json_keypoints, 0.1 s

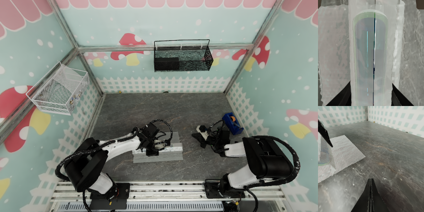R 301 -191 45, 52 75 -41, 82 -57 -1, 0. L 213 57 29, 6 -39 -92, -100 -5 -5, 54. Camera -58 45 796, 63 0 -77, -1 -100 0
{"right": {"points": [238.6, -280.9, 93.4, 292.6, -184.9, 44.7, 309.1, -196.3, 44.6]}, "left": {"points": [205.4, 103.6, 138.8, 176.1, 55.1, 26.9, 249.5, 58.6, 30.3]}}

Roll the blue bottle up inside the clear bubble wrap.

{"right": {"points": [252.1, -237.2, 97.7, 302.5, -142.9, 42.3, 319.1, -154.0, 42.1]}, "left": {"points": [218.9, 104.4, 139.4, 183.8, 56.5, 30.6, 246.1, 59.3, 27.2]}}
